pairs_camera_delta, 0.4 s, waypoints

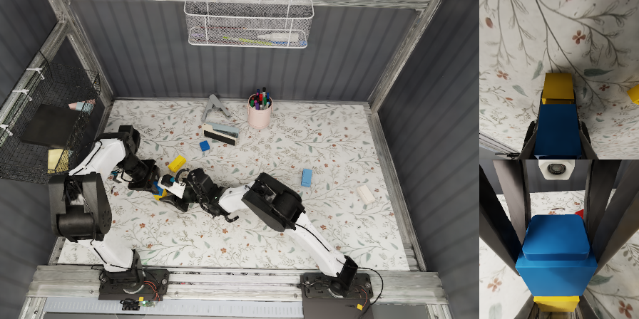R -264 125 1012, -93 5 36, 16 -83 53, 32. L -278 91 964, 33 55 77, 14 -83 54, 31. Camera 940, 1 -54 -84

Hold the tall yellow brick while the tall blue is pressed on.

R: position x=+0 y=+0 z=+0 grip=-22 | L: position x=-3 y=+12 z=+10 rotation rx=-2.7 ry=-1.1 rz=+1.1 grip=-21
